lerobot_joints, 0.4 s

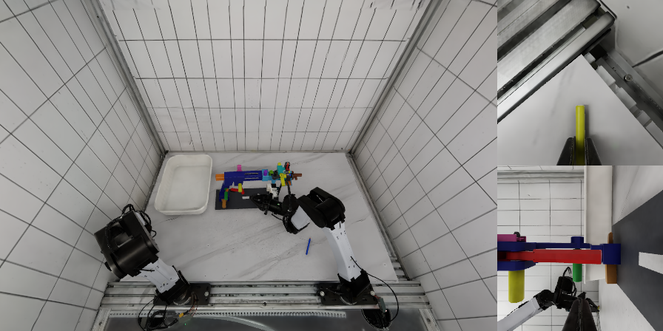R joints 31 138 51 88 -35 93, 376 43 73, 38 92 2, -1 2 -100, 0. L joints 41 95 42 -44 -31 -101, 108 509 16, -40 33 -86, 65 76 -1, 6. Camera -120 61 893, 65 0 -76, 0 -100 0
{"right_j1.pos": 31.0, "right_j2.pos": 137.6, "right_j3.pos": 51.4, "right_j4.pos": 88.5, "right_j5.pos": -35.2, "right_j6.pos": 93.0, "right_grip.pos": 0, "left_j1.pos": 41.3, "left_j2.pos": 94.8, "left_j3.pos": 42.2, "left_j4.pos": -43.7, "left_j5.pos": -31.3, "left_j6.pos": -101.2, "left_grip.pos": 6}

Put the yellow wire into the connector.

{"right_j1.pos": 31.0, "right_j2.pos": 137.6, "right_j3.pos": 51.4, "right_j4.pos": 88.5, "right_j5.pos": -35.2, "right_j6.pos": 93.0, "right_grip.pos": 0, "left_j1.pos": 41.2, "left_j2.pos": 90.9, "left_j3.pos": 45.5, "left_j4.pos": -50.5, "left_j5.pos": -30.8, "left_j6.pos": -101.3, "left_grip.pos": 0}
